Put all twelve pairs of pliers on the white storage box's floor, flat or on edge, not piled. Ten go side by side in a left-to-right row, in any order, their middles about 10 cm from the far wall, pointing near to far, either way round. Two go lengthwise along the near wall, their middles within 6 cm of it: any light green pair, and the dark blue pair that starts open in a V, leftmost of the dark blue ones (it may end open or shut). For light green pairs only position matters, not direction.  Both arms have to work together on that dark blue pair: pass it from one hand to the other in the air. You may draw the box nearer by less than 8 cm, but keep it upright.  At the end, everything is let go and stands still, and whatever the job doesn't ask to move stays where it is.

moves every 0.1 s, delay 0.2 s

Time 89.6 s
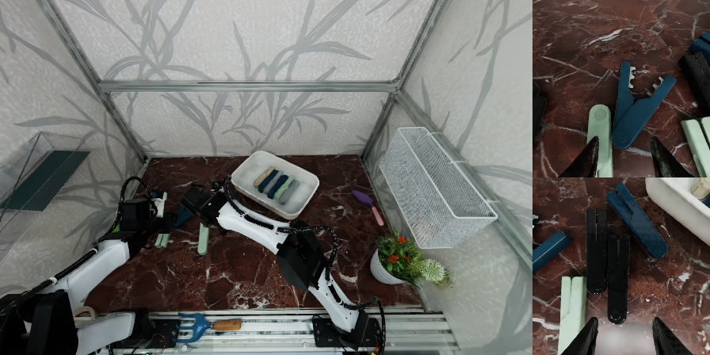C550 R460675348494587550600501510046 L406679350505570571600497496047

R497513500499502496500 L491499495505501501500
R501511500499502496500 L498495501504503501500
R503510500499502497500 L502493504503503501500
R503510501499501497500 L502494504503503500500
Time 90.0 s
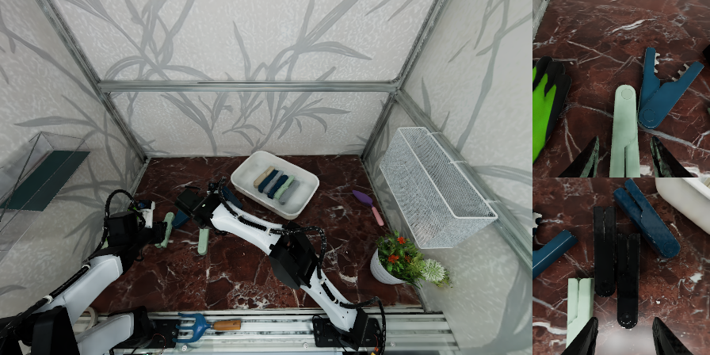C550 R457676348495587549600501509046 L399681344500568573600498501047

R502510501499501497500 L501495503502502500500
R502510501500501497500 L501495503502502500500
R502509501500501497500 L500496503
R502506501 L500496503
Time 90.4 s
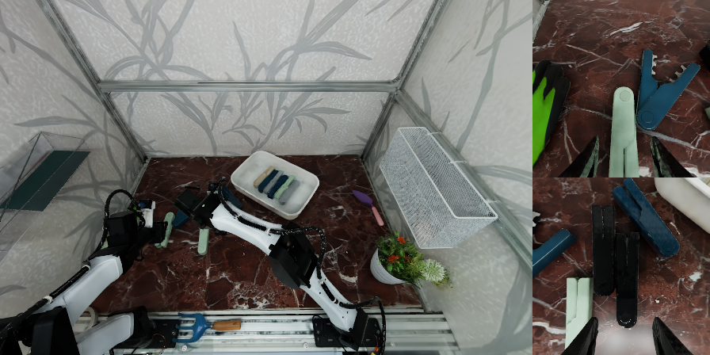C550 R457677348496587549600500508046 L399681344502567574600498499047

R501503500 L500496502
L499497502
L499497502
L499498502
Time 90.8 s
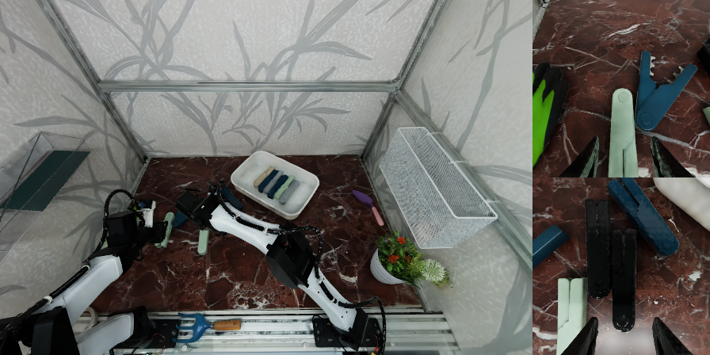C550 R458679348498587549600497508046 L399681345502567574600498498047

L500498502
L500498502
L500498502
L500498501
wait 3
